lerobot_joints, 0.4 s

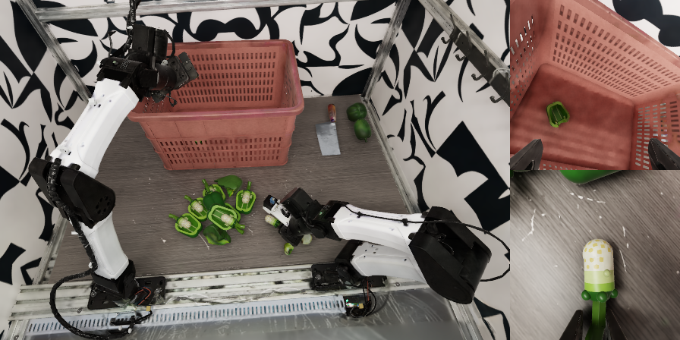R joints 45 60 17 -19 -3 -5, 153 -144 21, 30 35 -89, 77 -64 1, 20. L joints -21 108 121 -50 -11 -41, 483 131 342, 76 -14 -63, 19 -88 42, 92. Camera -186 -45 841, 57 -3 -82, -7 -100 -2
{"right_j1.pos": 44.6, "right_j2.pos": 60.2, "right_j3.pos": 17.4, "right_j4.pos": -19.5, "right_j5.pos": -2.5, "right_j6.pos": -5.4, "right_grip.pos": 21, "left_j1.pos": -21.5, "left_j2.pos": 108.3, "left_j3.pos": 120.7, "left_j4.pos": -49.9, "left_j5.pos": -10.8, "left_j6.pos": -40.7, "left_grip.pos": 99}

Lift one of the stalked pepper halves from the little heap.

{"right_j1.pos": 41.0, "right_j2.pos": 54.8, "right_j3.pos": 29.1, "right_j4.pos": -34.3, "right_j5.pos": -8.2, "right_j6.pos": -6.7, "right_grip.pos": 55, "left_j1.pos": -21.9, "left_j2.pos": 108.4, "left_j3.pos": 120.7, "left_j4.pos": -49.8, "left_j5.pos": -11.7, "left_j6.pos": 5.7, "left_grip.pos": 100}
